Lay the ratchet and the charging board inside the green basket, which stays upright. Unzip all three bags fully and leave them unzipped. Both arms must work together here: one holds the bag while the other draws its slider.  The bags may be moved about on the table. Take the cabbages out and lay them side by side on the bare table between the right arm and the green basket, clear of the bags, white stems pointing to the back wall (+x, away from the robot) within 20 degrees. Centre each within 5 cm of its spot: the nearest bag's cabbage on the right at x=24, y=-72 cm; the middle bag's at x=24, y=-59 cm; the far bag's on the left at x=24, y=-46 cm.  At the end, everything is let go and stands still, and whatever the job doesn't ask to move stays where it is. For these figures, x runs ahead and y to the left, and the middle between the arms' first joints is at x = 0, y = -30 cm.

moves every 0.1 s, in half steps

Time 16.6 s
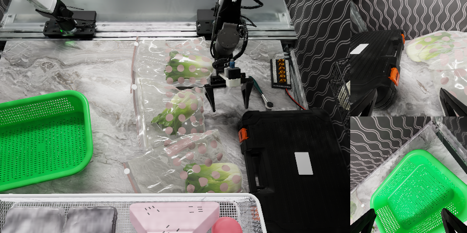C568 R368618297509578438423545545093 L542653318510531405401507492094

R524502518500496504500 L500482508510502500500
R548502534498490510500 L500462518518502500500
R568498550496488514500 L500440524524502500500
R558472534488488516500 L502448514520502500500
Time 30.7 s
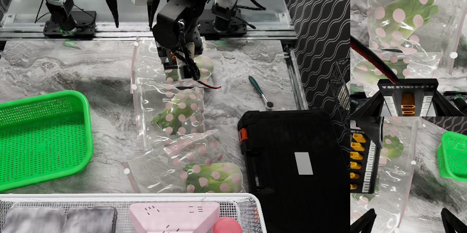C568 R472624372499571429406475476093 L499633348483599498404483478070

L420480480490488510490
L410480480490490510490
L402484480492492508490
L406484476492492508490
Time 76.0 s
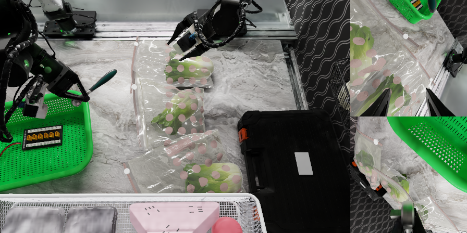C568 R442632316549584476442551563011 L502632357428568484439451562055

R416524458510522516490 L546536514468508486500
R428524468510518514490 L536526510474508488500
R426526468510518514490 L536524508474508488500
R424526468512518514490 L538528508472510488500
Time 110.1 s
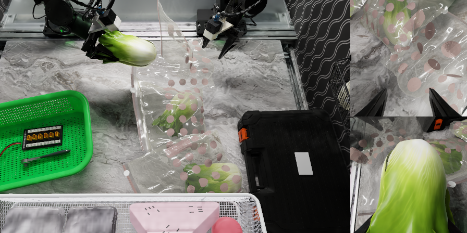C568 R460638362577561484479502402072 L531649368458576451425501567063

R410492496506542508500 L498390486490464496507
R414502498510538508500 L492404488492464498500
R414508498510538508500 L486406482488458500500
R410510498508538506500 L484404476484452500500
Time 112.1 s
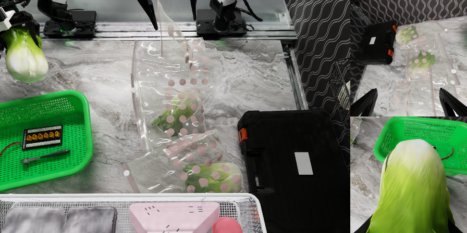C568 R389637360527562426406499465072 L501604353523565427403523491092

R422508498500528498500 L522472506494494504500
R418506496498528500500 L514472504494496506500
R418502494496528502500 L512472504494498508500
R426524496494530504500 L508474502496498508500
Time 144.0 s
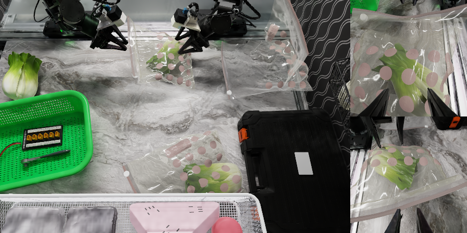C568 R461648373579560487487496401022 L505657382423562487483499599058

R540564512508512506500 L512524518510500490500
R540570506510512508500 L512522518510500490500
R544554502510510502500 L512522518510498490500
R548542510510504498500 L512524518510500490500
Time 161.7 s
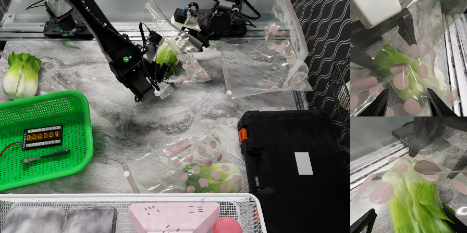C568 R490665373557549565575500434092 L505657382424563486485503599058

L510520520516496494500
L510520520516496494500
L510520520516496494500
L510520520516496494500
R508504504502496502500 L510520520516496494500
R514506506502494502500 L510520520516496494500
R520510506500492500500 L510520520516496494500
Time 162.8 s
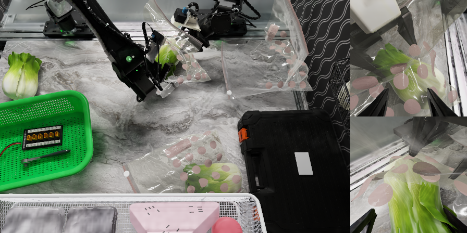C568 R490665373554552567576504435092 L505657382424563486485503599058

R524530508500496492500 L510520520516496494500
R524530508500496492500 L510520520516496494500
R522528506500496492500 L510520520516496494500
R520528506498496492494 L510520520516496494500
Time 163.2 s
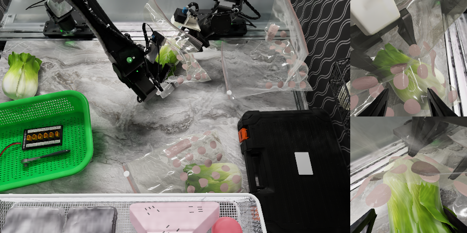C568 R491666374554551567576504435092 L505657382424563486485503599058

R520526506498496492494 L510520520516496494500
R518526508498496494488 L510520520516496494500
R516524508500496496488 L510520520516496494500
R510518510498496498488 L510520520516496494500
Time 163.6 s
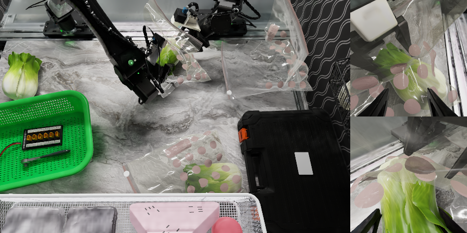C568 R492667373556548567576502435077 L505657382424563487485503599058

R508514510498494500488 L510520520516496494500
R506512508496494500488 L510520520516496494500
R506512510496494500488 L510520520516496494500
R506512508496496500494 L510520520516496494500
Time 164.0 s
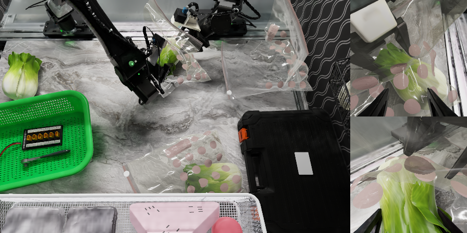C568 R492667373556548567576502435073 L505657382424563487485503599058

R506512508496496502494 L510520520516496494500
R506512508496496502494 L510520520516496494500
R506512508496496500504 L510520520516496494500
R506512508496496500500 L510520520516496494500
R506512508496496500500 L510520520516496494500
R506512508496496502500 L510520520516496494500
R506512508496496502500 L510520520516496494500
R506512508496496500500 L510520520516496494500
R506512508496496500500 L510520520516496494500
R506512508496496502500 L510520520516496494500
R506512508496496500500 L510520520516496494500
R506512508496496500500 L510520520516496494500
R506512508496496502500 L510520520516496494500
R506512508496496500500 L510520520516496494500
R490508496496498500490 L510520520516496494500
R474504482494502500490 L510520520516496494500
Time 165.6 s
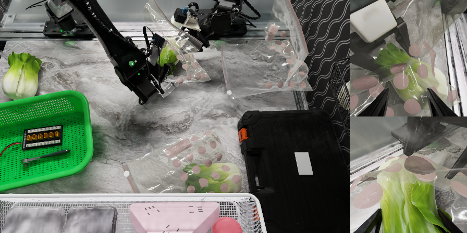C568 R492667373556548567576502435073 L505657382424563487485503599058

R460502468494508500490 L510520520516496494500
R446498452496512502490 L510520520516496494500
R432496442496518504490 L510520520516496494500
R422492428494522508490 L510520520516496494500
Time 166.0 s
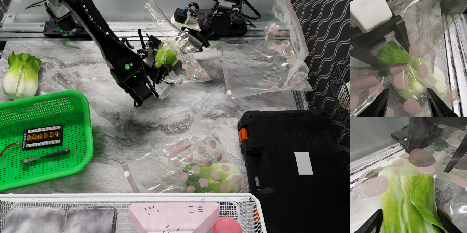C568 R489667372560544567574502433071 L505657382424563487485503599058

R410488416492528508490 L510520520516496494500
R404482406490532510490 L510520520516496494500
R424484420486526506490 L508518518516496496500
R434472420482524504490 L508518518514496496500
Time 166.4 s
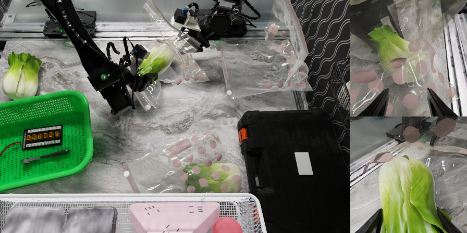C568 R478666363566544561564509424071 L505658382424564487484502599058

R440460420480526502490 L508516518514496496500
R452458428480522498490 L508516518514498496500
R448440420482530498490 L508516518514498496500
R450426416486536496490 L508516518514498496500
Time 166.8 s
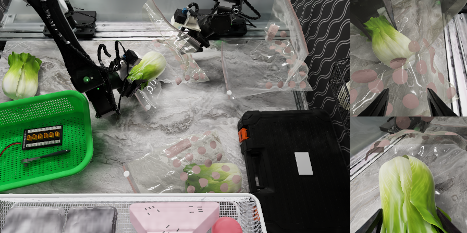C568 R470666357568550553555513418071 L505658382424564487484502599058

R454400420486542492490 L508516518514496496500
R460378422484544488490 L508516518514496496500
R472360434478540482490 L508516518514498496500
R478352442474536478490 L508516518514498496500
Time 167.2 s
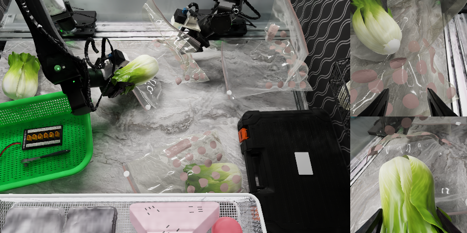C568 R463655350574554539539514409071 L505658382424564487484502599058

R488382454476524476490 L508516518514498496500
R496412462480516478490 L508516518514496496500
R500438466484510478490 L508516518514496496500
R502446466484508478490 L508516518514498496500
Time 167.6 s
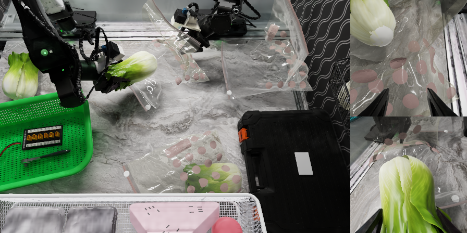C568 R462649349576555534534512407071 L505658382424564487484502599058

R502446468482508478490 L508516518514498496500
R502446468482508478490 L508516518514498496500
R502446472482506478490 L508516518514496496500
R506450482486502480490 L508516518514496496500
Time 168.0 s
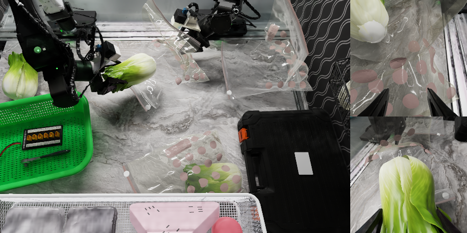C568 R461646346579554529531506405071 L505658382424564487484502599058

R510462492492500484490 L508516518514498496500
R510478496496498490490 L508516518514498496500
R506488496496498494490 L508516518514498496500
R504492496 L508516518514496496500
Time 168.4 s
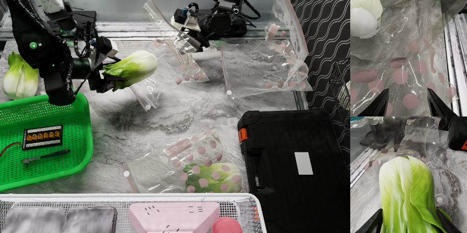C568 R462643345582550528531502405071 L505658382424564487484502599058

L508516518514496496500
L508516518514498496500
L508516518514498496500
L508516518514498496500
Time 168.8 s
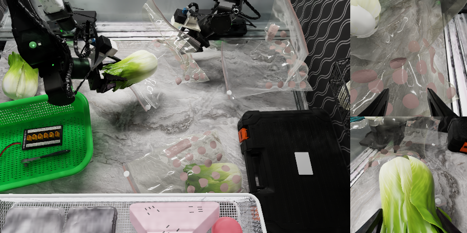C568 R462642345582550527531501405070 L505658382424564487484501599058

L508516518514496496500
L508516518514496496500
R498504500 L508516518514498496500
L508516518514498496500
L508516518514498496500
L508516518514496496500
R476494508504512502490 L526494526518494500500
R454484514504522504490 L544472534520490506500
R434474520504532504490 L556448542522490510500
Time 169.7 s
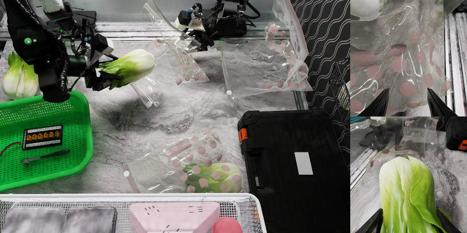C568 R458641346584550523526502403070 L511659385427567488477493597058

R446474514502526504490 L534440534510498514500
R448480512502528504490 L520408506496498526500
R444492512506532506490 L520396486490490534500
R436496518510534508490 L526390470488482536500
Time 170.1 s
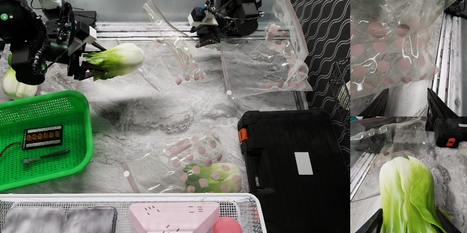C568 R449635349586550511511501401070 L520654388427568487467483593058

R430492514508542508490 L524394456486478540500
R430492516506548508490 L524400448486474542500
R432504520508552510490 L524410436486466544500
R434506514508554510490 L524416424486462544500
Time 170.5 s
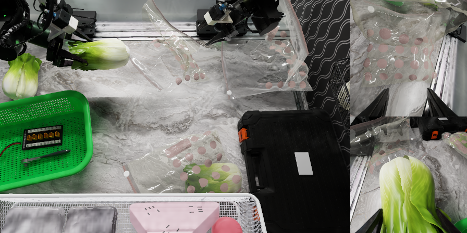C568 R439631353586551494491503400070 L525647384422560480457472586058

R440510504508556510490 L522420416484458542500
R440518500510558508490 L528420408484454540500
R444520500510560508490 L534422400486450540500
R444520498508560508490 L543422394488448540500
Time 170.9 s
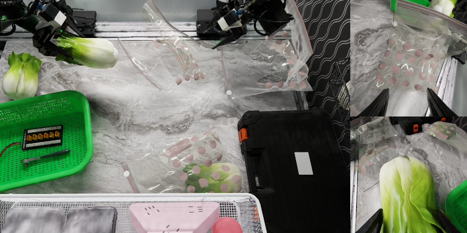C568 R430631358579554471462505407070 L529643375420548465444458572058

R444520496506560508490 L545422392488448540500
R442520492506562508490 L547420392486448538500
R442522490506562508490 L544420396484448538500
R442522490506562508490 L540420402484450538500
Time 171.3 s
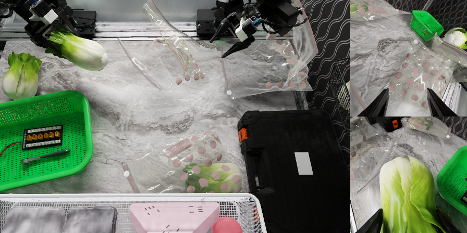C568 R424631360569556455442506419070 L533640365425542450434449555058

R440522490506564508490 L534424412486452540500
R438520488506566508490 L530422416484456540500
R434518488504568508490 L524420422484460538500
R432518488504568508490 L522420424484462534500
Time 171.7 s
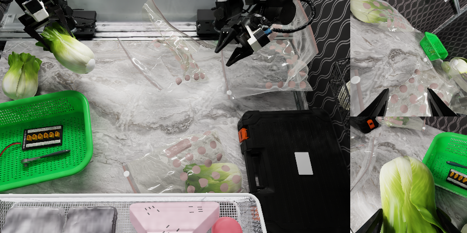C568 R417632363550559437420504440070 L537640355436534431433432529058

R432522490504568508490 L520420424484462532505
R432522494506568508490 L518422426484462528505
R432520494504568508490 L514422430482460528506
R430518494502570508490 L514420430482460526500
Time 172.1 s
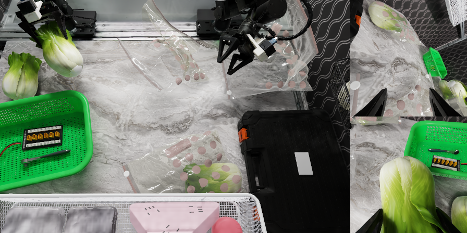C568 R411634365534562429408504460070 L538641348445532423438422512063

R428522494500572508490 L514422432482458526505
R426522496498574508490 L516422430482456526500
R430538492496576508490 L518422432480454528505
R436554488492576506490 L520422432480452530500
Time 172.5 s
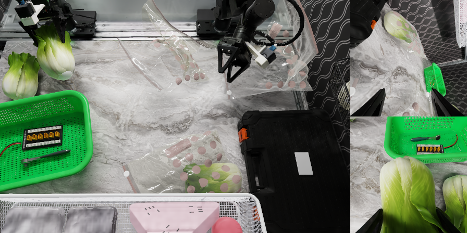C568 R406640368512567426401502486070 L538642340462533414448415490070

R446570484490562506490 L518420436480456528505
R452566480486550504490 L512418442478462524500
R462548472480538502490 L508412446474470520500
R474516468476528502490 L508404454470480516500
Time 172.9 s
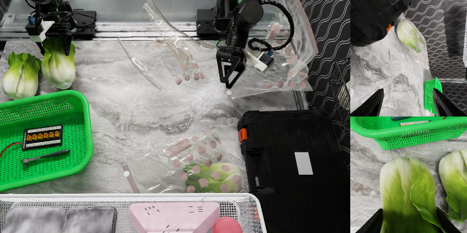C568 R402655370497571430400499503070 L539646335476538411458413475073

R482508466476520500490 L506398460466490512500
R486504468476516500490 L502392464462496508500
R484510470478516502490 L494392466462502506500
R486510474480514502490 L492394468462506504500
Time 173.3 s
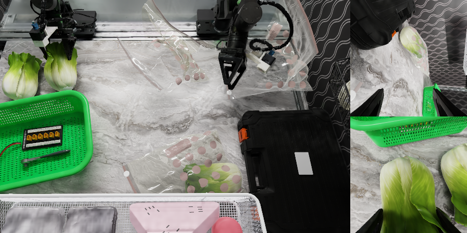C568 R402660370496570429400499505070 L541645334481537409462412472073

R484504472480516502490 L488396468464508504500
R484500474482514502490 L490406472466508502500
R484504478484514504490 L490430484474506502500
R484508480486512504490 L492458494482504502500
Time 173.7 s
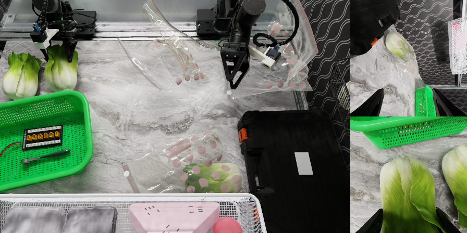C568 R402661369496568427400500505070 L541636331479527406462409482073

R484512482488512504490 L496476498490502500500
R484512484490512504490 L498488498494502500500
R484510486490512506490
R484508488492512506490
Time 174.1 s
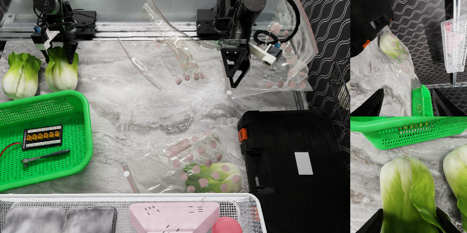C568 R402662368496567425400501506070 L540632330478522405463408488073

R482506490492512506490
R482504490492512506490 L502506500
R482506490492512506490 L502506500
R482506490492512506490 L502506500
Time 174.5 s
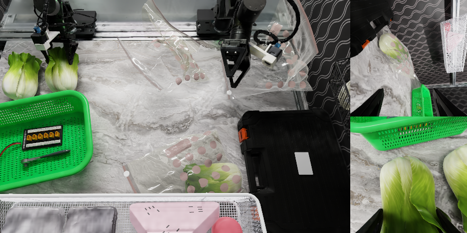C568 R402663367496566425400501507070 L540632330478521405463408488073

R482504492494510506490 L500506500
R482502496496510506490 L500504500
R484500500498508506490 L500504500
R486500500500506506490 L502504500
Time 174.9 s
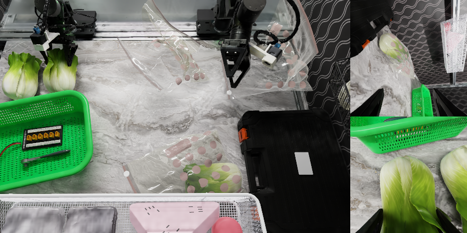C568 R401663366493563423400500510070 L540632330478522405463408488073

R490502502502504504490 L502504500
R494502502
R500502502
R502502502
